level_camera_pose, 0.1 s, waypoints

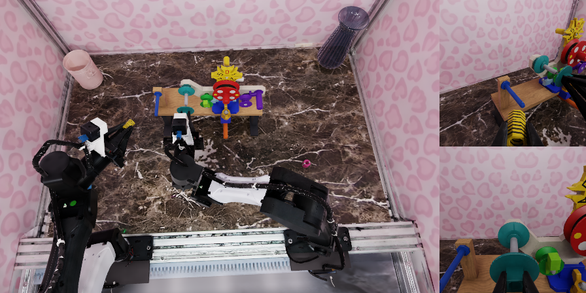R -95 651 328, -1 -2 100, 100 1 1, 16. L -247 632 283, 53 9 84, 84 -1 -54, 17. Camera 879, 0 94 34, 100 0 0
R476663332499498600600501501016 L438658321553509584584499446017

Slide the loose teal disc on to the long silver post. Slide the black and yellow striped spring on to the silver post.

R476663333499499600600501501000 L438658321554509584584500446000
